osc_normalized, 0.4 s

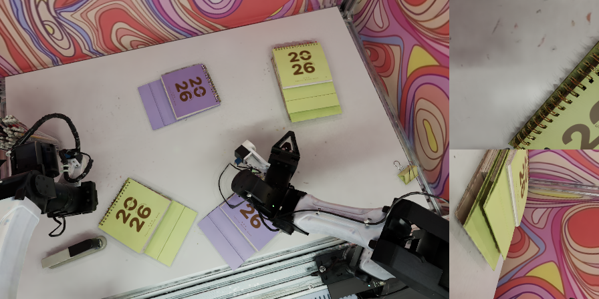R 321 -210 104, 80 -57 -19, 20 -5 98, 49. L 302 302 76, 2 -6 -100, -9 -99 6, 21. Camera 142 4 790, 28 -7 -96, -25 -97 0

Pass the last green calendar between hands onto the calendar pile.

[-0.188, 0.204, 0.050, -0.004, -0.044, 0.297, -0.17, 0.062, -0.046, 0.034, -0.149, 0.002, -0.212, 0.30]
